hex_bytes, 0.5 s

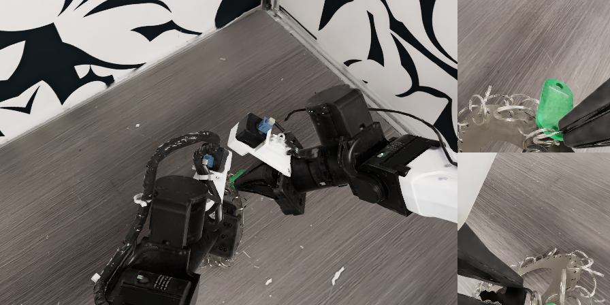R 20 615 306, -82 56 9, 19 13 97, 2. L -15 634 287, 31 61 73, 94 -7 -34, 17. Camera 753, 0 86 50, 100 0 0

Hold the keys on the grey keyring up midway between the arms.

A9459A9198007FD708FFF84D6264BE84085F746FC3
